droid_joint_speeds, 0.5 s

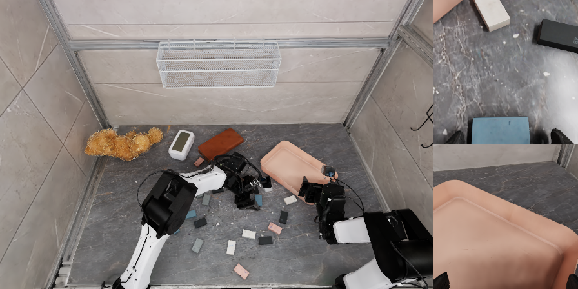R joints 5 90 17 52 14 6, 379 -318 81, 92 -17 -35, -19 -98 -1, 92. L joints -38 131 92 -26 35 48, 341 -93 19, -9 -67 -74, -99 9 4, 65. Camera -122 55 885, 65 0 -76, -1 -100 -1

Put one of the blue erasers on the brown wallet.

[0.00, 0.00, 0.00, 0.00, 0.00, 0.00, 0.00, 0.00, 0.00, -0.01, 0.02, 0.00, -0.01, 0.29]
